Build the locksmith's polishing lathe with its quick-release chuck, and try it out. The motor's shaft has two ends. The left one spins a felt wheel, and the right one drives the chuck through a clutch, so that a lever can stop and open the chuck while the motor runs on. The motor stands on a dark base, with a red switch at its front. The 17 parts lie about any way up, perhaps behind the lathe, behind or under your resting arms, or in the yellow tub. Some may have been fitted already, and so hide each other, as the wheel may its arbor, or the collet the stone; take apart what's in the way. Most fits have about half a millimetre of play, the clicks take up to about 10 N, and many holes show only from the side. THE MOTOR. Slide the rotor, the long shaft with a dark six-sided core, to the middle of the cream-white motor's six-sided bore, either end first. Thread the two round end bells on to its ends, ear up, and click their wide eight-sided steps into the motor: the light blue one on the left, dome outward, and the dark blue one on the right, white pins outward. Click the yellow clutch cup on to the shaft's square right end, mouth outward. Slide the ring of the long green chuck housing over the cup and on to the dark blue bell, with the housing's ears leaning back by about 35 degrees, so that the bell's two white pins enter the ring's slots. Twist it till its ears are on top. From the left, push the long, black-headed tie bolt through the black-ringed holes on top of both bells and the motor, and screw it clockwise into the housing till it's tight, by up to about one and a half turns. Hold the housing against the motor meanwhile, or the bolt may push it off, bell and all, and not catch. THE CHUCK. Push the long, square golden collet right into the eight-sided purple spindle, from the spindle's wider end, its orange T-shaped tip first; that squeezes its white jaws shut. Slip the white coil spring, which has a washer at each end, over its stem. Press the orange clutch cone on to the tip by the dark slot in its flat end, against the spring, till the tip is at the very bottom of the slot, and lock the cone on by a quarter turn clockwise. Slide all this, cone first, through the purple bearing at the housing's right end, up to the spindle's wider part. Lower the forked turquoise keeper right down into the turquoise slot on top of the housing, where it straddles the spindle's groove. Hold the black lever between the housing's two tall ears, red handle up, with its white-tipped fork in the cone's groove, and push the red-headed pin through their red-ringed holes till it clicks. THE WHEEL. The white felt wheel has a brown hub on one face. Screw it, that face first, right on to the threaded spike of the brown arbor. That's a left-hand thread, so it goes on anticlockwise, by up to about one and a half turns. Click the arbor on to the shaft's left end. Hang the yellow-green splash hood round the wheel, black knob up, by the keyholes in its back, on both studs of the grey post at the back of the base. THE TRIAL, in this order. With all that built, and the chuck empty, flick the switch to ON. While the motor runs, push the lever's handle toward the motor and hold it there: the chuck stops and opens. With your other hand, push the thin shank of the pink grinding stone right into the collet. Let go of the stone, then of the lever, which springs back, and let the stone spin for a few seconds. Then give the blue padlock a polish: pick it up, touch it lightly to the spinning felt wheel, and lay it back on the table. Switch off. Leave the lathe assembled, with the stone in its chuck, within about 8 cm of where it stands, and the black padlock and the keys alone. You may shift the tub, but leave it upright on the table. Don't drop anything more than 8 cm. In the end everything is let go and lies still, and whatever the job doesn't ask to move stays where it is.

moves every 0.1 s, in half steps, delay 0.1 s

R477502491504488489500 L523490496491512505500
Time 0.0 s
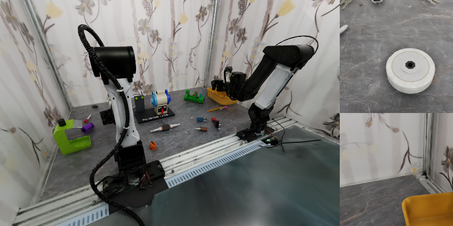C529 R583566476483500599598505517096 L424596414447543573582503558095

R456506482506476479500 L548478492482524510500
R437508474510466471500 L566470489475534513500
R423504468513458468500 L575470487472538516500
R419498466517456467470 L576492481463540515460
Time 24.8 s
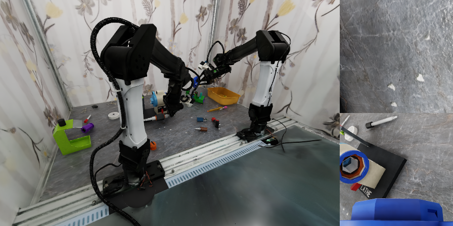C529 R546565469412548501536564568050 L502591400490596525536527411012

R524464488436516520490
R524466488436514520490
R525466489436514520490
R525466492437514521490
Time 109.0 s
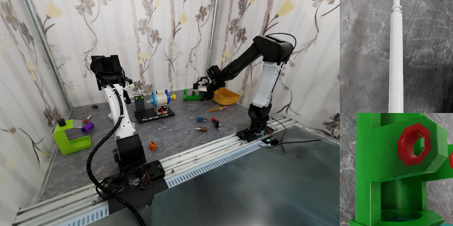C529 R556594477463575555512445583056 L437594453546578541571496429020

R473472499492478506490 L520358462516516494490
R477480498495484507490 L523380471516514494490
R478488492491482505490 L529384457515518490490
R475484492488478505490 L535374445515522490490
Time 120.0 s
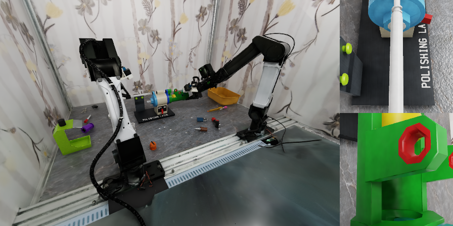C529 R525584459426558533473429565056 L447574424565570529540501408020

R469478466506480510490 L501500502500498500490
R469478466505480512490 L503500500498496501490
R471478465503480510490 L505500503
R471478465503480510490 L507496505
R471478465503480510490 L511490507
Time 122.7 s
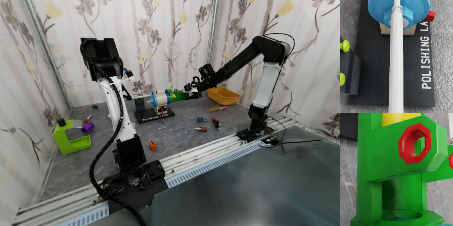C529 R525584459426558534473428564056 L448576424563572528542499409020

R471480465503482510490 L496498498
R471480465503482510490 L494498499
R471480465503482510490 L496500501
R471480465503482510490
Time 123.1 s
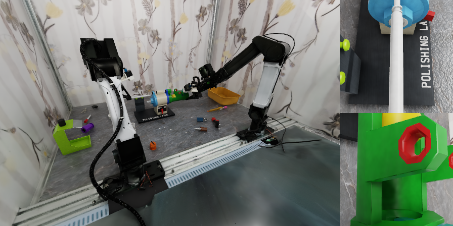C529 R525584459426558534473428564056 L447576424564572528542499409020

R471480465503482510490
R471480465503482510490
R471480465503480510490
R469480466503480510490
R469480466503482510490 L499490498504500499490
R471480465503482510490 L500482497507502499490
R471480465503482510490 L500482497507502499490
R471480465503482510490 L502484499506500498490
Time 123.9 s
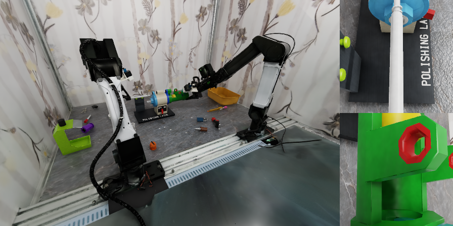C529 R525584459426558534473428564056 L447576423564572528541499409020

R471480465503482510490 L506484501506500498490
R469480466503480510490 L506484501
R469480466503480510490 L506484501
R469480466503480510490 L506484501
R471480465503482510490 L506486501
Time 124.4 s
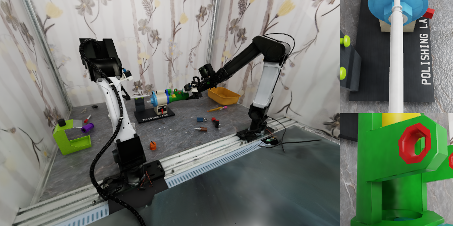C529 R525584459426558534473428564056 L447576423564572528541499409020

R471480465503482510490 L506486501
R471480465503482510490 L504488499
R471480465503482510490 L503490497
R471480465503482510490 L502492499
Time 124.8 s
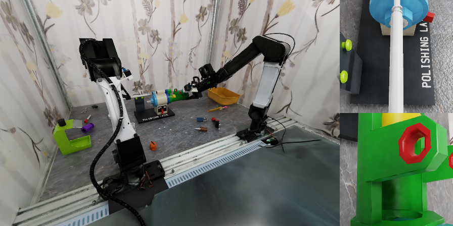C529 R525584459426558534473428564056 L447574424565570529541500409020

R471480465503482510490 L502496499
R469480466503482510490
R469480466503480510490 L500504500
R471480465503480510490
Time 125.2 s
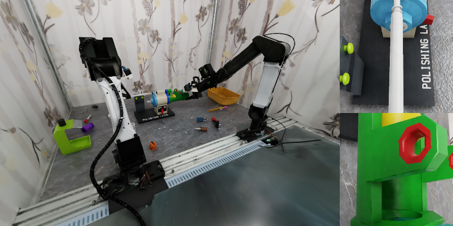C529 R525584459426558534473428564056 L447574424565570530541501409020

R471480465503480510490
R469480466503482510490
R469480466503482510490 L503502500
R469480466503482510490 L504502502
R469480466503482510490 L507500505
R469480466503482510490 L508498506
R469480466503482510490 L512498511
R469480466503482510490 L514498514
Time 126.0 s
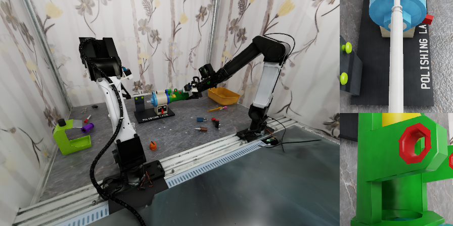C529 R525584459426558534473428564056 L447574424565570530541500409020

R471480465503480510490 L516498513
R471480465503480510490 L519498513
R469480466503482510490 L517498512
R471480465503482510490 L515496511
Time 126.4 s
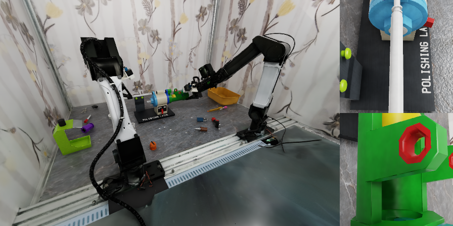C529 R525584459426558534472428564056 L450574425565570529541500409020

R471480465502482512490 L517494512
R469480466503482510490 L519496513
R469480466503480510490 L517496512
R471480465503482510490 L517496514
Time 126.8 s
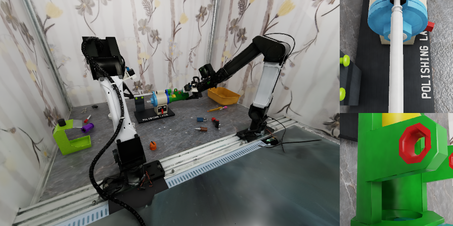C529 R525584459426558534473428564056 L452574425565571529541500409020

R469480466503482510490 L517496514
R471480465502482512490 L516496513
R471480465503482510490 L519496513
R471480465503482510490 L520496515
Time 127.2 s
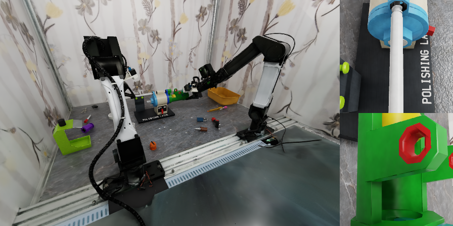C529 R525584459426558534473428564056 L453574426564571530542500409020

R471480465503482510490 L520496515
R469480466503482510490 L523496515
R469480466503482510490 L528498518
R471480465503480510490 L529498520
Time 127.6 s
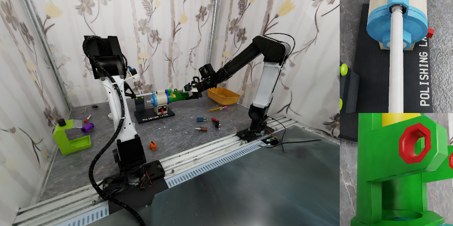C529 R525584459426558534473428564056 L454574426564571529543498410020

R469480466503482510490 L500500500500500500490
R469480466503482510490 L500500500
R469480466502482512490 L492500496
R469480466503482510490
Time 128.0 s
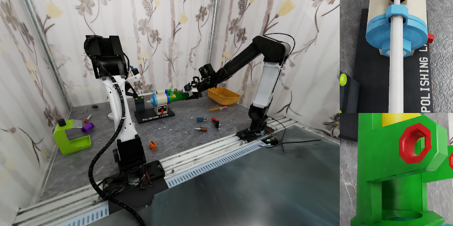C529 R525584459426558534473428564056 L456574427565570529542499409020

R469480466503480510490
R469480466503482510490
R469480466503482510490 L496500498501504502490
R469480466502482512490 L489500496503506503490
R469480466503482510490 L490500498503506503490
R469480466503480510490 L490500501
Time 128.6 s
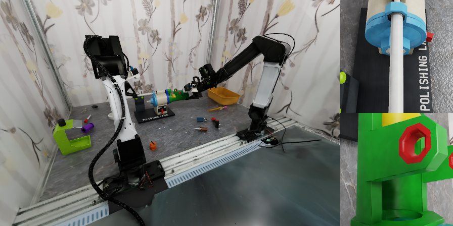C529 R525584459426558534473428564056 L455574427565570529541500409020

R469480466503482510490 L494502502500500503490
R469480466503482510490 L497502503
R469480466502482512490 L497502503
R471480465503482510490 L501502504
R469480466503482510490 L504502507
R469480466503482510490 L508502509
R469480466503480510490 L510502512
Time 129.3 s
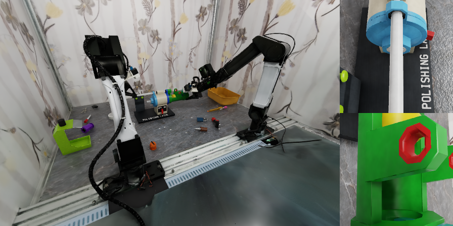C529 R525584459426558534472428564056 L455574427564571530541501409020

R469480466503480510490 L510502512
R469480466503482510490 L513502513
R469480466502482512490 L515502511
R469480466502482512490 L512502511
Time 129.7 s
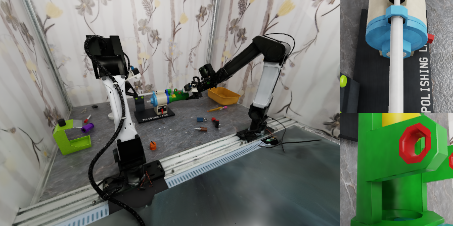C529 R525584459426558534472428564056 L457574427565571529541500409020

R469480466503482510490 L515500511
R469480466503482510490 L515500511
R469480466503482510490 L512500508
R469480466503482510490 L513500510
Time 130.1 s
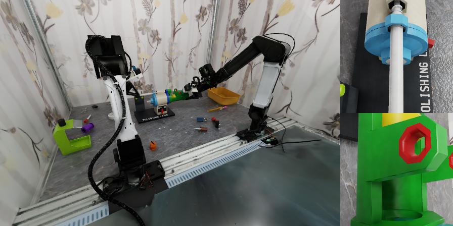C529 R525584459426558534472428564056 L459574429565571529541499409020

R471480465503482510490 L513500510
R469480466503482510490 L511500509
R469480466503482510490 L513500510501502502490
R469480466503482510490 L515502508
